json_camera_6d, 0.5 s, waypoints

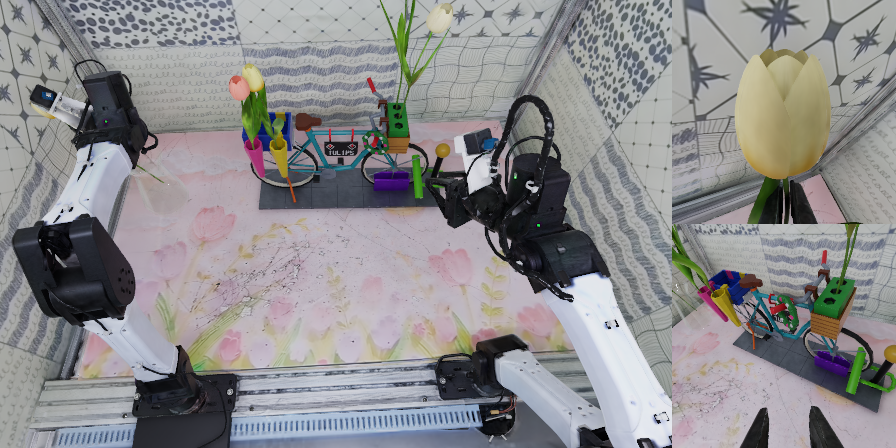R 179 -75 673, -53 -45 72, 84 -37 40, 22. L -522 -205 777, -84 -21 50, 33 -93 17, 4. Camera 858, -1 -51 -86
{"right": {"position": [0.179, -0.075, 0.673], "rotation": [-0.088, -0.815, -0.573, 0.841, -0.369, 0.397], "gripper": 0.022}, "left": {"position": [-0.522, -0.205, 0.777], "rotation": [-0.427, -0.304, -0.852, 0.328, -0.930, 0.167], "gripper": 0.004}}

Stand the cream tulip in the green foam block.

{"right": {"position": [0.179, -0.075, 0.673], "rotation": [-0.086, -0.816, -0.571, 0.840, -0.368, 0.398], "gripper": 0.022}, "left": {"position": [-0.510, -0.226, 0.717], "rotation": [-0.349, -0.334, -0.875, 0.348, -0.914, 0.210], "gripper": 0.001}}
